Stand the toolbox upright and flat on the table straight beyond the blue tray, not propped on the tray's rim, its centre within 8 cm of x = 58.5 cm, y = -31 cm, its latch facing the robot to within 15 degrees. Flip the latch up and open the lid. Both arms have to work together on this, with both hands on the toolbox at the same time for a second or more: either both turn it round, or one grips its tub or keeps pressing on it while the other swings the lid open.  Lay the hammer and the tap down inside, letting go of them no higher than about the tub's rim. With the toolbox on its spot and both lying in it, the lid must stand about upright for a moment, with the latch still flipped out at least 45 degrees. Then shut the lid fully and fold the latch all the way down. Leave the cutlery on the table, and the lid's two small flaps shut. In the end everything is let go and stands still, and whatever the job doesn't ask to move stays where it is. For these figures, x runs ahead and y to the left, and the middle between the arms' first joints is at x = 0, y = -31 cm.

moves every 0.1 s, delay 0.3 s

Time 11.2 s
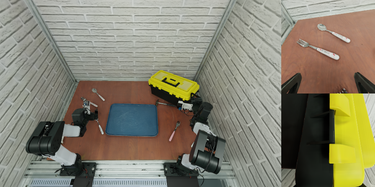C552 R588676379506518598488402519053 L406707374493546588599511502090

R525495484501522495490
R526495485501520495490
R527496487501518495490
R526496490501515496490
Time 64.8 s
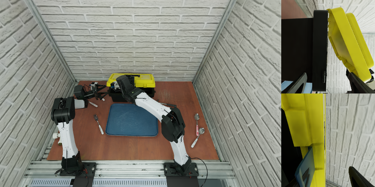C552 R482659401503539592500408539069 L432688409592501540499400505071

R501498500
R501497500
R501496500
R501496500
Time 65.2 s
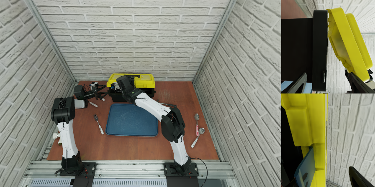C552 R482661401503540592499408540069 L432688409592501540499400505071

R501496500
R501496500
R501496500
R501496500
R501496500
R501496500
R501496500
R501496500
R501496500 L509500499
R501497500 L518500497
R501496500 L523501497
R501497500 L523501497
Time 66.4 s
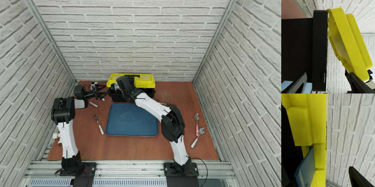C552 R482661401503540592499408540069 L432688409592501540499400505071

R500497500 L512499498
R500497500 L503499499
R503506489505497501512 L502499498
R506516479509494501512 L502498497
